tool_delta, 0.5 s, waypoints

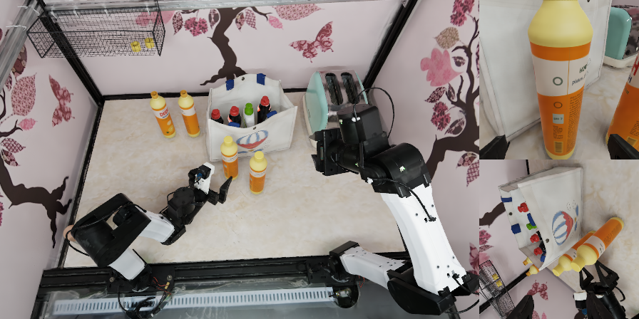R 174 601 380, -32 72 61, 8 67 -74, 46. L -86 843 431, 52 16 84, 85 1 -53, 83. Camera 962, -2 87 50, 100 2 0

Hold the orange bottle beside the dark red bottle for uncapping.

R500500500500500500501 L500504560499511500501
